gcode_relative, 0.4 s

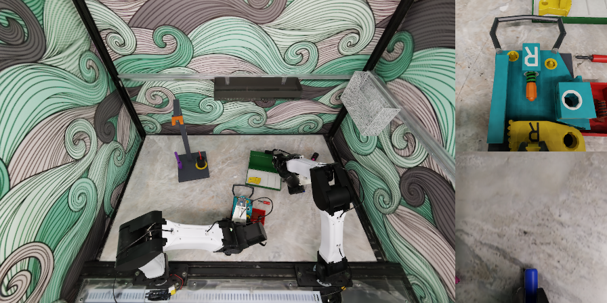R 356 -300 14, -1 -57 -82, -100 1 0, 9. L 190 4 89, 73 -14 -67, -18 -98 1, 10. Camera -123 49 879, 64 1 -77, 0 -100 0

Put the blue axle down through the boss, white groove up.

T1 G91 G1 X-15.2 Y23.8 Z32.1 A8.9 B1.6 C2.1 S0.0
T2 G91 G1 X15.1 Y-2.0 Z-0.1 A0.0 B0.0 C0.0 S0.0
